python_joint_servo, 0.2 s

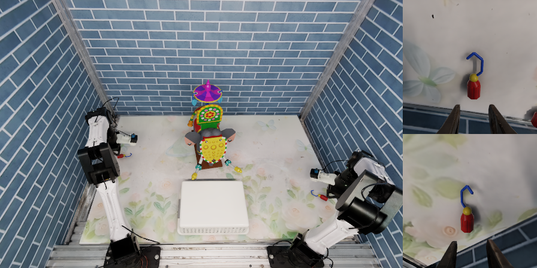R joints -41 100 69 -59 0 -100, 232 -515 61, 2 -1 -100, 84 -54 2, 35. L joints 20 142 132 -80 0 98, 452 468 58, 1 0 -100, -98 -20 -1, 35. Camera -123 63 882, 64 -2 -77, -1 -100 1
right.servo_j([-0.724, 1.745, 1.212, -1.025, -0.002, -1.745])
right.gripper.move(0.035)
left.servo_j([0.349, 2.475, 2.305, -1.391, 0.000, 1.716])
left.gripper.move(0.035)

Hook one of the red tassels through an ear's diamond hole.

right.servo_j([-0.725, 1.755, 1.212, -1.033, -0.004, -1.744])
